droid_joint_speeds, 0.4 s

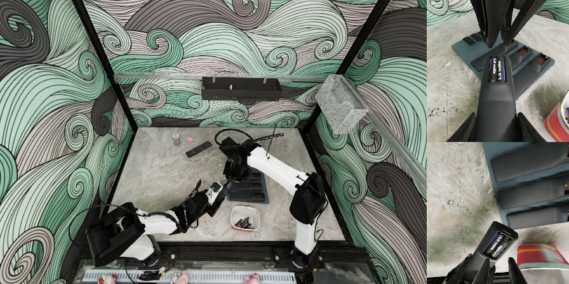R joints 41 113 102 -73 -3 56, 290 -33 147, 5 10 -99, -25 -96 -11, 22. L joints -53 80 20 33 -8 -4, 232 28 94, 63 -63 -45, -70 -71 0, 44. Camera -119 64 901, 64 -1 -77, 1 -100 2

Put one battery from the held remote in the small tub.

[0.01, 0.09, 0.04, -0.03, 0.01, 0.61, 0.77, 0.00, 0.00, 0.00, 0.00, 0.00, 0.00, 1.00]
